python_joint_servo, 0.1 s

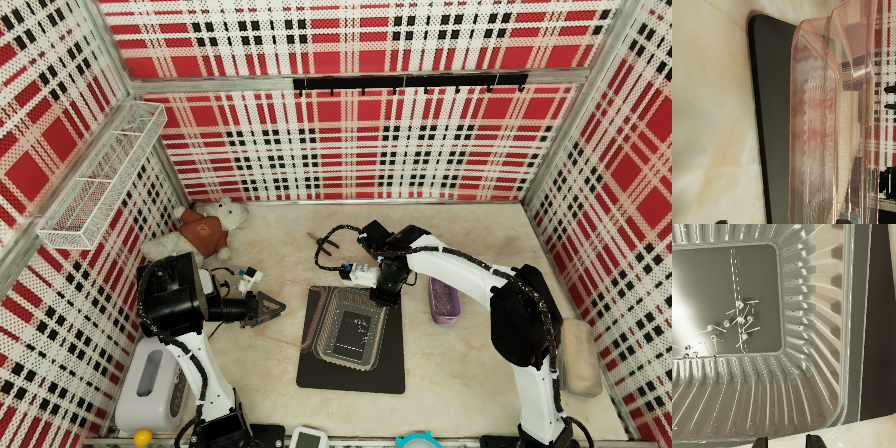R joints 42 119 99 -63 -4 -31, 307 -3 97, 3 14 -99, 96 -28 -1, 18. L joints 23 116 54 -47 65 31, 295 261 49, 21 -90 -39, -9 -41 91, 47. Camera -148 64 899, 66 5 -75, 5 -100 -3
right.servo_j([0.736, 2.085, 1.735, -1.100, -0.077, -0.544])
right.gripper.move(0.018)
left.servo_j([0.396, 2.019, 0.943, -0.823, 1.136, 0.541])
left.gripper.move(0.047)

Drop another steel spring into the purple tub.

right.servo_j([0.787, 2.136, 1.788, -1.125, -0.047, -0.501])
left.gripper.move(0.048)
